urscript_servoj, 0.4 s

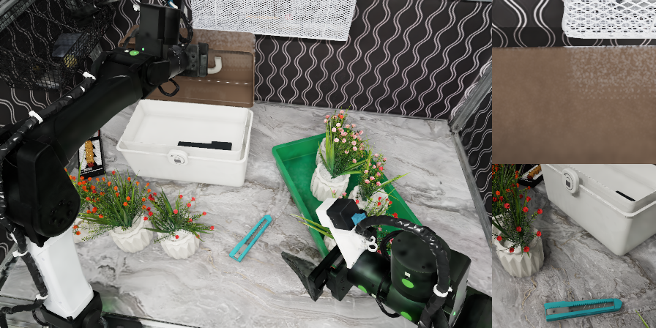R joints 54 33 35 -24 1 0, 160 -92 242, 56 74 -37, 80 -60 0, 100. L joints -14 108 102 -22 -13 -7, 553 210 298, 89 2 -45, 2 -100 -1, 79. Camera -75 -21 720, 61 9 -79, 14 -99 0
servoj([0.9499, 0.5729, 0.6193, -0.4228, 0.0213, 0.0050]) # right
rq_move(1) # right
servoj([-0.2421, 1.8762, 1.7764, -0.3808, -0.2251, -0.1145]) # left
rq_move(53) # left

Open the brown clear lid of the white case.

rq_move(0) # right
servoj([-0.2439, 1.8382, 1.7072, -0.3589, -0.2182, -0.1186]) # left
